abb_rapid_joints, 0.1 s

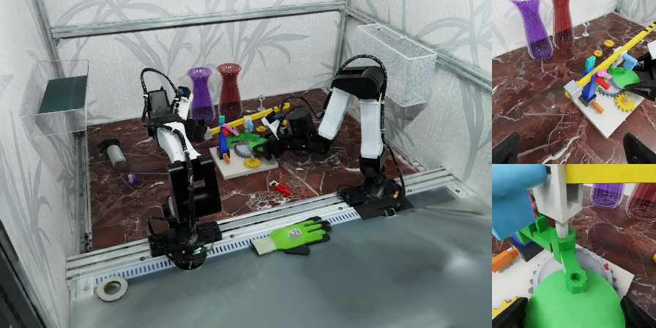R joints 42 102 23 59 2 1, 308 -40 64, 73 59 -35, 63 -77 0, 83. L joints 3 41 38 -31 35 21, 248 219 219, 70 -54 -46, -61 -79 0, 93. Camera -805 397 861, 76 -26 -60, -32 -95 0
T_ROB_R: MoveAbsJ [42.2,101.6,22.8,58.9,2.3,0.5], vmax, fine, tool0;
T_ROB_R: g_MoveTo 82.9;
T_ROB_L: MoveAbsJ [3.5,40.6,37.8,-31.4,35.4,21.5], vmax, fine, tool0;
T_ROB_L: g_MoveTo 93.4;

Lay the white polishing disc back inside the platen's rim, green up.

T_ROB_R: MoveAbsJ [42.1,104.1,24.6,58.6,1.7,0.8], vmax, fine, tool0;
T_ROB_R: g_MoveTo 42.5;
T_ROB_L: g_MoveTo 94.2;
